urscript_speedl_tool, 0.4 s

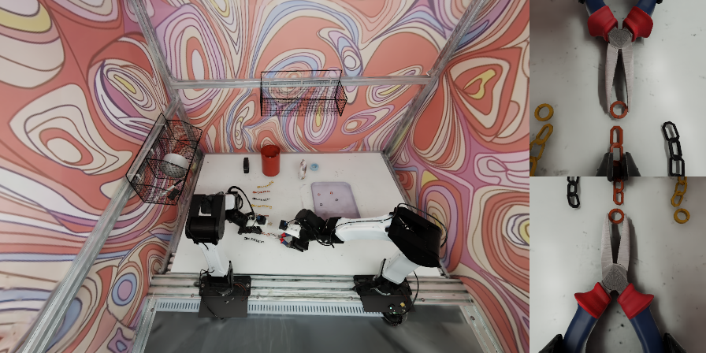R 79 855 334, -57 81 15, 26 0 97, 66. L -58 866 376, 68 71 -19, -26 0 -97, 8. Camera 880, -3 78 63, 100 4 0

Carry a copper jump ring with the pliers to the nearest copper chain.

speedl(in_tool([-0.001, 0.000, 0.005, 0.00, 0.01, 0.00]), a=5) # right
rq_move(89) # right
speedl(in_tool([0.000, 0.000, 0.000, 0.00, 0.00, 0.00]), a=5) # left
rq_move(241) # left
